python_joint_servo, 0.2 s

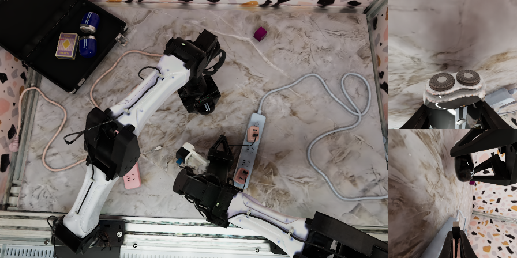R joints 67 104 45 -4 63 -28, 265 -63 69, 90 -16 -40, 39 -10 91, 8. L joints -34 146 133 -78 20 -60, 375 -12 52, -19 -29 -94, 46 -87 18, 56. Camera 132 8 769, 23 2 -97, 4 -100 -1
right.servo_j([1.176, 1.820, 0.788, -0.077, 1.097, -0.489])
right.gripper.move(0.008)
left.servo_j([-0.601, 2.553, 2.326, -1.355, 0.352, -1.045])
left.gripper.move(0.056)

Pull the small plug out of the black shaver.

right.servo_j([1.188, 1.795, 0.791, -0.103, 1.123, -0.471])
right.gripper.move(0.000)
left.servo_j([-0.605, 2.574, 2.332, -1.346, 0.353, -1.027])
left.gripper.move(0.039)
